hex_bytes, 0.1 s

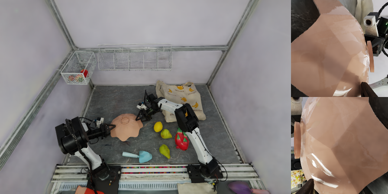R -57 823 451, -79 45 -42, 39 90 22, 57. L -240 820 385, 82 34 46, 31 -94 14, 48. Camera 882, -1 77 64, 100 1 0

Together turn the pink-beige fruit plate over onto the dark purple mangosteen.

8028108077F77FD7FF6928017F080680280180A836
